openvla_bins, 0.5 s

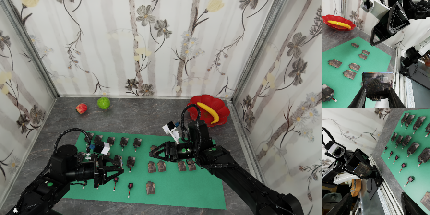R -21 178 698, -96 18 22, 26 30 92, 70. L -155 223 681, 93 2 36, 33 39 -86, 33. Camera 874, 4 -67 -74

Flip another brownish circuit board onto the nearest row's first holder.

163 137 158 176 159 81 187 126 151 145 76 89 132 60
